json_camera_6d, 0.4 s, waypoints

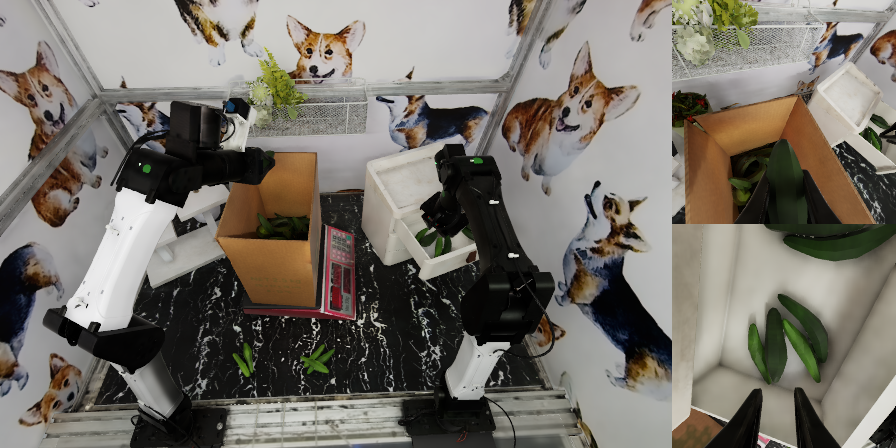R 254 14 790, 4 45 89, 63 68 -38, 28. L -150 -129 654, 43 -23 87, 90 16 -40, 24. Camera 854, -1 -65 -76
{"right": {"position": [0.254, 0.014, 0.790], "rotation": [0.776, -0.576, 0.258, 0.630, 0.680, -0.376], "gripper": 0.028}, "left": {"position": [-0.150, -0.129, 0.654], "rotation": [0.049, -0.959, -0.279, 0.901, 0.163, -0.403], "gripper": 0.024}}

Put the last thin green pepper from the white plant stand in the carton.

{"right": {"position": [0.253, 0.017, 0.822], "rotation": [0.774, -0.577, 0.260, 0.632, 0.682, -0.368], "gripper": 0.028}, "left": {"position": [-0.148, -0.120, 0.646], "rotation": [0.126, -0.947, -0.294, 0.888, 0.240, -0.392], "gripper": 0.042}}
